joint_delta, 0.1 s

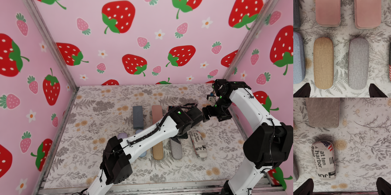R joints 0 108 100 -83 1 -1, 346 -311 152, -1 0 -100, 0 -100 0, 85. L joints -61 127 128 -81 -17 -58, 272 -70 161, 34 0 -94, -1 -100 -1, 80. Camera -43 74 805, 65 -4 -76, -4 -100 2

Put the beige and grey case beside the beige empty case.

R500500500500500500501 L499499491502505504501
